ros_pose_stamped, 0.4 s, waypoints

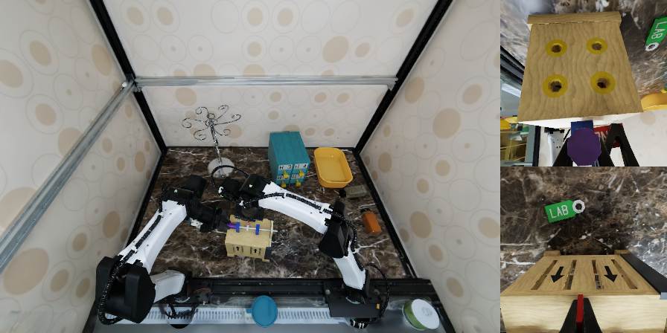R 228 67 157, 20 0 -98, -15 -99 -3, 4. L 188 151 169, 0 -66 -75, 99 -9 8, 18. Camera -137 68 883, 65 0 -76, 0 -100 1
right_pose: {position: {x: 0.2277, y: 0.0672, z: 0.1565}, orientation: {x: -0.992, y: 0.077, z: -0.099, w: 0.007}}
right_gripper: {position: 0.0037}
left_pose: {position: {x: 0.1883, y: 0.1508, z: 0.1688}, orientation: {x: 0.701, y: 0.621, z: -0.233, w: 0.262}}
left_gripper: {position: 0.0178}

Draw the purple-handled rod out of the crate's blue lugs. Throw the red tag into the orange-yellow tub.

right_pose: {position: {x: 0.2267, y: 0.0685, z: 0.1621}, orientation: {x: -0.992, y: 0.075, z: -0.097, w: 0.015}}
right_gripper: {position: 0.0000}
left_pose: {position: {x: 0.1822, y: 0.1752, z: 0.1759}, orientation: {x: 0.706, y: 0.615, z: -0.248, w: 0.248}}
left_gripper: {position: 0.0000}
